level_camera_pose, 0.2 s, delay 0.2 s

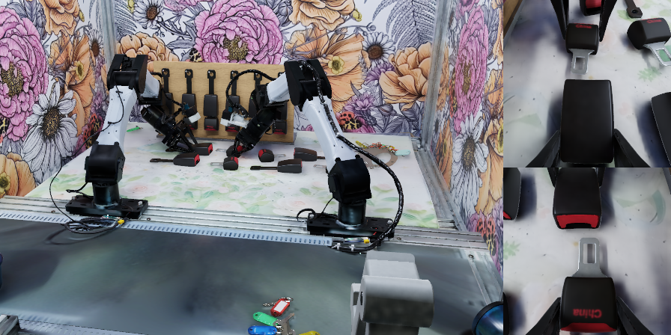R -47 574 1558, -60 78 17, 25 -3 97, 50. L -197 574 1584, 78 61 -17, -21 0 -98, 47. Camera 595, 0 38 93, 100 0 0
R488644640440578517525497597050 L451644646578561483479500402047

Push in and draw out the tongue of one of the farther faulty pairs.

R488643638440579513521500598010 L451644646578561483479500402003
